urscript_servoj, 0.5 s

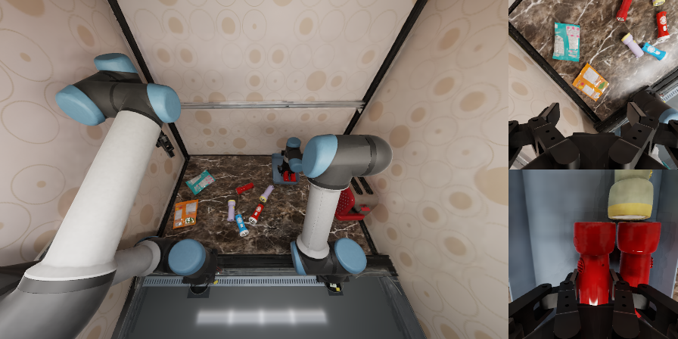R joints -180 -65 114 -139 -90 3, 535 -169 34, 0 0 -100, -6 -100 1, 34. L joints -188 -113 93 -70 -90 33, 319 396 468, 0 0 -100, -65 -76 0, 85. Camera -127 56 884, 64 -1 -77, -1 -100 0
servoj([-3.1387, -1.1399, 1.9914, -2.4193, -1.5724, 0.0599]) # right
rq_move(153) # right
servoj([-3.2745, -1.9657, 1.6161, -1.2182, -1.5689, 0.5726]) # left
rq_move(0) # left

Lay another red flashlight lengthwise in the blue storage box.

servoj([-3.1467, -1.1394, 1.9964, -2.4249, -1.5721, 0.0524]) # right
rq_move(108) # right
